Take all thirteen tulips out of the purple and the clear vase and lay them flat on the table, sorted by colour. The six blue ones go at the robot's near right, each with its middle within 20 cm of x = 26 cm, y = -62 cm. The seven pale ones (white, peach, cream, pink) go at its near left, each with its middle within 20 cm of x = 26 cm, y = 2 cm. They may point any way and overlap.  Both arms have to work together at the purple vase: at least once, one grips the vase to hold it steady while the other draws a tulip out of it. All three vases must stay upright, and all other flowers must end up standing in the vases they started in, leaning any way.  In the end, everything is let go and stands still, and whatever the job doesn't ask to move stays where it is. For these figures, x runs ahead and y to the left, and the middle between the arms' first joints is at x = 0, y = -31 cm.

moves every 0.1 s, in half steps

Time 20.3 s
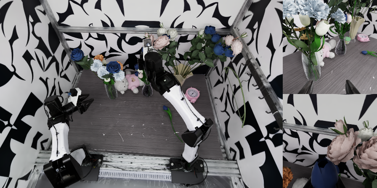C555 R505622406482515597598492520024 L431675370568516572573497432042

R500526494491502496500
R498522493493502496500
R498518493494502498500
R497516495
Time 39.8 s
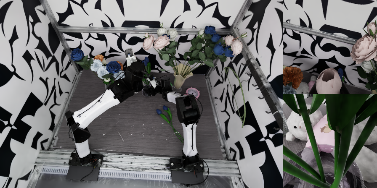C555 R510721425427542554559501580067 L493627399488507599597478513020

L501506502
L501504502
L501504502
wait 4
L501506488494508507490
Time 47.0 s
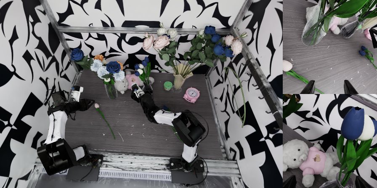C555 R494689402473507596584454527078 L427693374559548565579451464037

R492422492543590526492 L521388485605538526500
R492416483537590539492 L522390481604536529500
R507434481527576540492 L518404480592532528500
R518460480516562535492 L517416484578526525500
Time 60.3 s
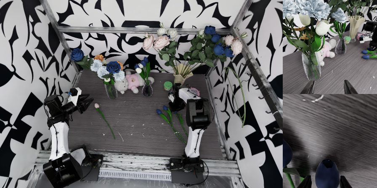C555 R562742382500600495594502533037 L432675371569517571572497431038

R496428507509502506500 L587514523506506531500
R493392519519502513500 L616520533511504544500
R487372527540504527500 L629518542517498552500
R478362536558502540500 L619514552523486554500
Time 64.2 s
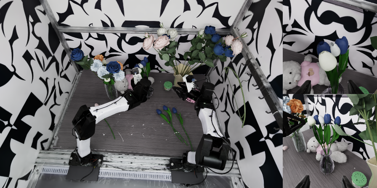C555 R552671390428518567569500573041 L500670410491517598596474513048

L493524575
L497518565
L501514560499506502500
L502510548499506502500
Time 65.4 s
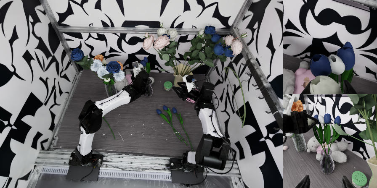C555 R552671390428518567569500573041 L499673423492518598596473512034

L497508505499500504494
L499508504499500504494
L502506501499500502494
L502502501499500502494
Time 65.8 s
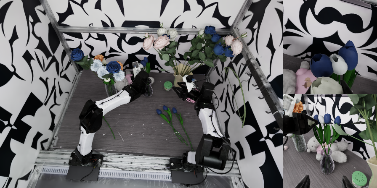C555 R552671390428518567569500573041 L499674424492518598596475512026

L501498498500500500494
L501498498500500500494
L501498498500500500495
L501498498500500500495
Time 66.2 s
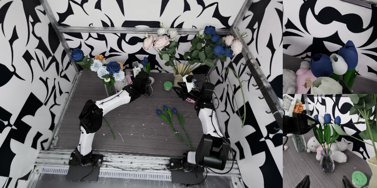C555 R552671390428518567569500573041 L499674424492518598596475512024

L496482499500500500507
L492464498
L487426494
L479394492
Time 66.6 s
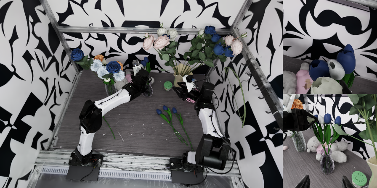C555 R552671390428518567569500573041 L499669424492519598596476512024

L472370488
L465358485
L464360480
L462366480
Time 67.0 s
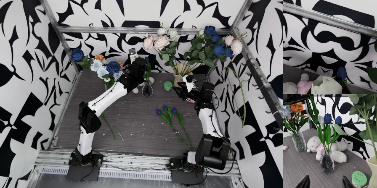C555 R552671390428518567569500573041 L497649424492516598596473512024

L459390468495500505500
L460424465490500508500
L470474465484502512500
L479498470484502514500
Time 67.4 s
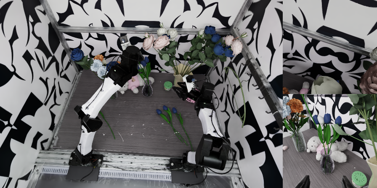C555 R552671390428518567569500573041 L489625418492513599595469511023

L488522482484500512500
L493520488489500510500
L494508492495500505500
L495502495
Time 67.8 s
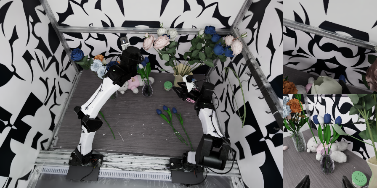C555 R552671390428518567569500573041 L489628417492518598596474512023

L495502495
L497500495
L497498495
L497498497
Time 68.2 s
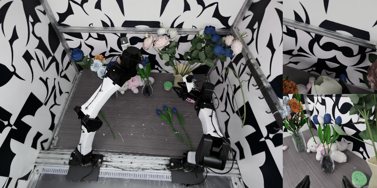C555 R552671390428518567569500573041 L489628417492518598596475513023

L497496497
L497496497
L497494497
L497494497
L497494497
L497494497
L499486481500504500490
L501476465500508500490
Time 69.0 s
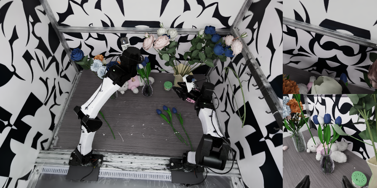C555 R552671390428518567569500573041 L488629416492519598596476513023

L502454428498520501490
L509436397498530501490
L496430367494542500490
L481438352488548497490
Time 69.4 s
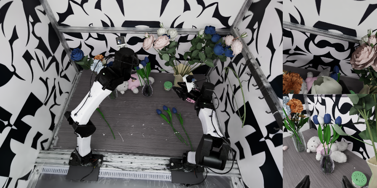C555 R552671390428518567569500573042 L487618400507520598597475499023

L449466356477548492490
L432490366470544488490
L413538390459534483490
L403574412451524483490
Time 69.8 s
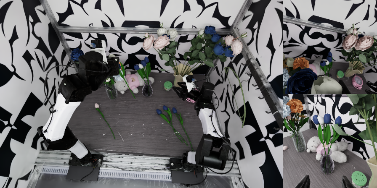C555 R552671390428518567569500573042 L471611378527528592592465484023

L399610442443508481490
L405622460441498480490
L414638480439490482490
L420648491437486481490
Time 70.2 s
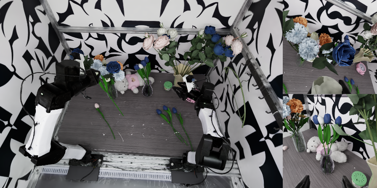C555 R552671390428518567569500573042 L451626372524547585590456499023

L429654502436484483490
L432656507438484484490
L436656514440486486490
L435660518440486486490
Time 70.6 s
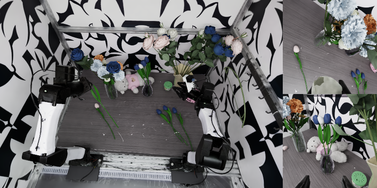C555 R552671390428518567569500573042 L433654373515574566584456531023

L440658523441492487490
L442660532443498489490
L447662538443504489490
L448660540445508490490
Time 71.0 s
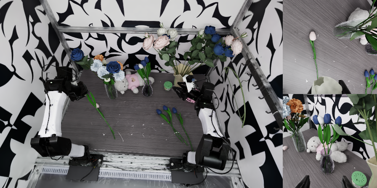C555 R552671390428518567569500573042 L421679377515590542579464550023

L453658545446514492490
L454658548448518493490
L462658556449526499490
L466654566451530506490
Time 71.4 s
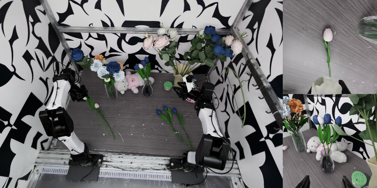C555 R552671390428518567569500573042 L413706385519597513582477553023

L478640577456538517490
L482634576458544526490
L494628552466540526490
L501626527471534523490
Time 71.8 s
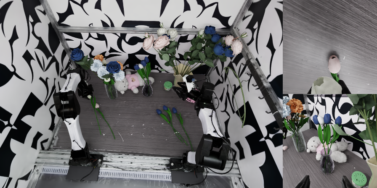C555 R552671390428518567569500573042 L411725399511599496591492541023

L497608497477520517490
L493592496487510511490
L493574494492506506490
L496562493491504504490
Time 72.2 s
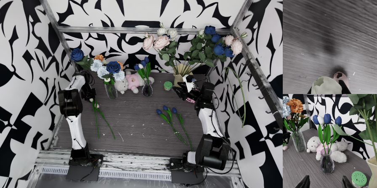C555 R552671390428518567569500573042 L410738400504599490594499534023

L500548494491502502516
L500538492489502501516
L502534486489502501512
L502532484487502501500
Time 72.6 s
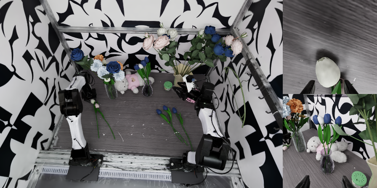C555 R552671390428518567569500573042 L410739401504600491594499534037

L503532482487502501500
L503530482487502501500
L503528482487502501500
L502518486490502499500
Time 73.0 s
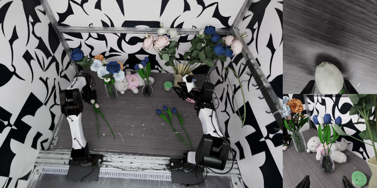C555 R552671390428518567569500573042 L410742400503599488594501534037

L503508490494500500500
L502498492
L503496497
L501496496
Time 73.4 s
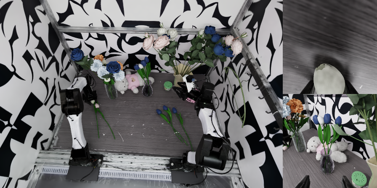C555 R552671390428518567569500573042 L410744399503599486594502533037

L501496498
L500496500
L500496500
hold
L499496502
L499496502
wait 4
R481502509503504497500 L499480504
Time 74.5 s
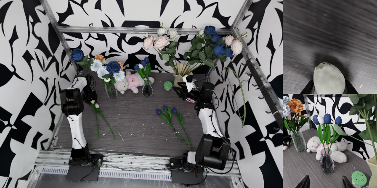C555 R552671390429518568569500572042 L410744398503599485594502533037

R461502521506506491500 L499462504
R421502541512514485500 L499428502506500491500
R395504559518522478500 L498400501515498483500
R379502574523534477500 L504386485530498466500
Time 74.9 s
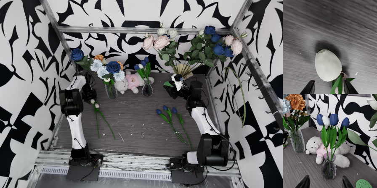C555 R539672393430521568569493572042 L411739398505599484594501533037

R382496585529546477500 L510378476546500452500
R390490587534560482500 L521382468559508447500
R397484586537568485500 L535390478571516449500
R405480578539576492500 L546396491582524455500
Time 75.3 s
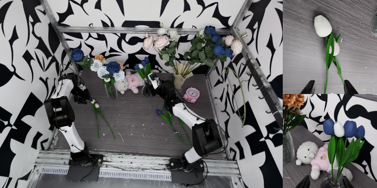C555 R509677404445521581578476558042 L412720388529595508590470532037

R413472572540582498500 L550398499591530462500
R443468557536576505500 L547396504597532470500
R472464542533568509500 L540396506599534477500
R509462527525550509500 L535394507602536483500
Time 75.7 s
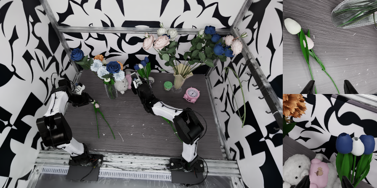C555 R491679411470510595589467532042 L420707382545581538586449506037

R530462518518536509500 L534392505603536488500
R530468510513522507500 L533394498603538494500
R519476505509512506500 L533392494603538500500
R512482503507506504500 L532392490604540507500
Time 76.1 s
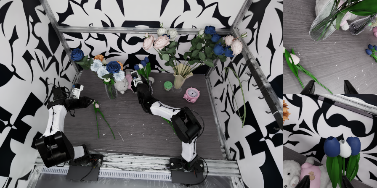C555 R494676413480506598592468521042 L424697378553561558583449478037

R508484502507504504500 L531390485605540511500
R506486502505504503500 L530392479605540517500
R504492501 L530394471606540522500
R502496501 L525406476593536523500
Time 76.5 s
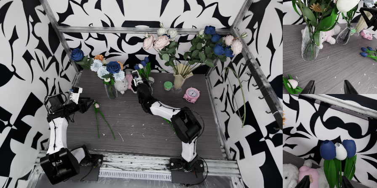C555 R495674413482502598593469518042 L429684372562533571579472445037

L520418480579530521500
L513440491556522517500
L507458496538516512500
L502468499527512509500
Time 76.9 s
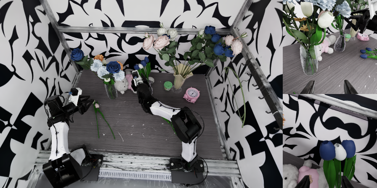C555 R495674413482502598593469518042 L431678370566521572575487435037

L500476500523508508500
L499476502521506508500
L499478502519506505500
L500482500515506504500
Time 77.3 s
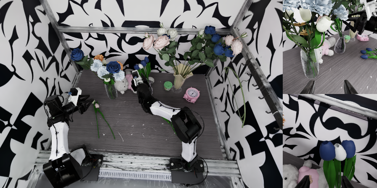C555 R495674413482502598593469518042 L431677370567519571574491433037

L500488500512504503500
L500494500506502502500
hold
hold
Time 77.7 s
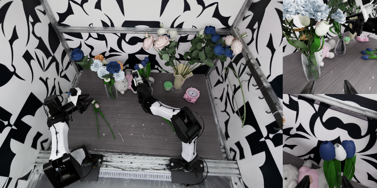C555 R495674413482502598593469518042 L431675370569516571572496431037

hold
hold
R501510502499498498495
R503518505499498498495
R508536510500498500487
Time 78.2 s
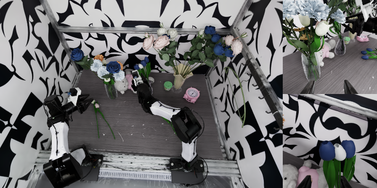C555 R495674413482502598593469517035 L431675370569516571572496431037

R510552515500500500490
R510560525498500499490
R506564531497498497494
R500546539
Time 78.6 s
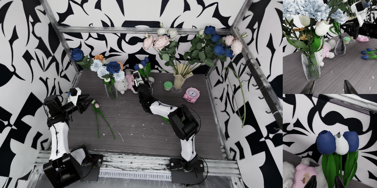C555 R497680417483503599593468517023 L431675370569516571572496431037

R496522548
R489502557
R487494559
R489504551
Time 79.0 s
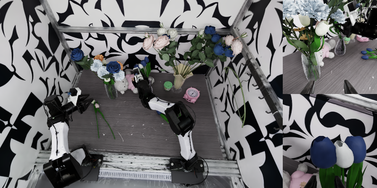C555 R496680427483500599594470516022 L431675370569516571572496431037

R490520545
R492528529495498497500
R495528517495498497500
R496524507495498497506
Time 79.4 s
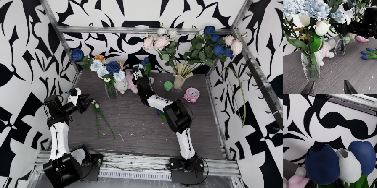C555 R495681431483500599594469516022 L431675370569516571572496431037

R497516503497498497506
R493504504497498497511
R489496503497498497508
R484480506
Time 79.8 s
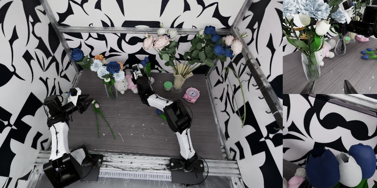C555 R494679432483501599594469517035 L431675370568516571573496431037

R480472505
R482474506
R481482501
R484502498495498497500
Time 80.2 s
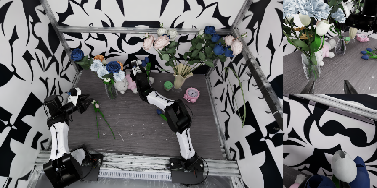C555 R493673433482500598594470517035 L431675370568516571573496431037

R488512497495498497500
R492516498
R494512498
R492510498
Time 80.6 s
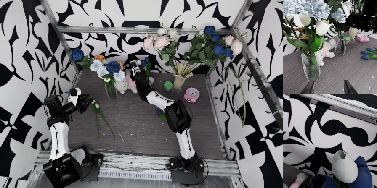C555 R492673433482502598593469517035 L431675370568516571573496431037

R494510498
R494508498
R494508498
R496508499
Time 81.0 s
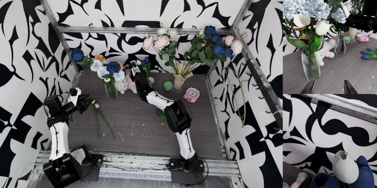C555 R492674433482502598593469518035 L431675370568516571573496431037

R498506499
R500506500
R500506500
R500506500
R500506500
R500506500
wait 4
R500502500500500500495
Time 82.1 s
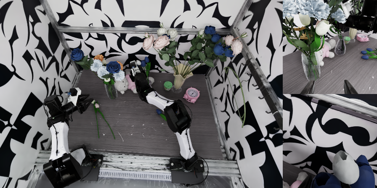C555 R491674433482502598593469518035 L431675370568516571573496431037

R500502500500500500495
R500502500500500500494
R500502500500500500494
R500502500498500499494
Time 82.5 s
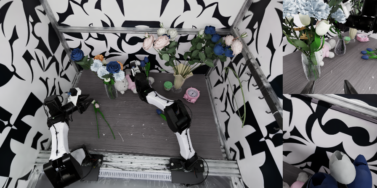C555 R491674433482502598593469518027 L431675370568516571573496431037

R500502500498500499494
R500504500498500499495
R500502500498500499495
R496488499500500500507
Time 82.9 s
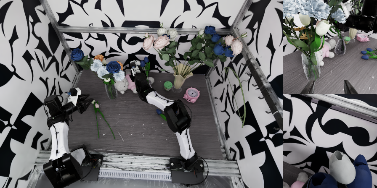C555 R491674433482502598593469518027 L431675370568516571573496431037

R494472498
R489434495502500501500
R484398490505498503500
R487366478511498507500
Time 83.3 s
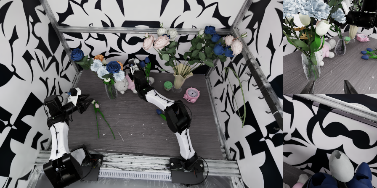C555 R490671433482503598593468518027 L431675370568516571573496431037

R490348466516496510500
R502340453519494513500
R511324443525494517500
R519310428530492520500
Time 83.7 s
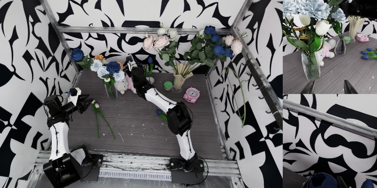C555 R486656428479498598593470520027 L431675370568516571573496431037

R523304419533492523500
R519320404535492524500
R514338392536492522500
R511376404530494518500
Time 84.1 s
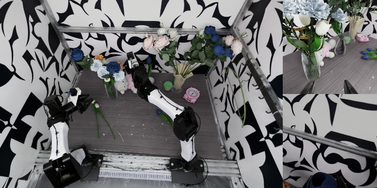C555 R486635416474484595595475521027 L431675370568516571573496431037

R510402422523496514500
R520428454518500511500
R528444472513502507500
R530452481511504507500
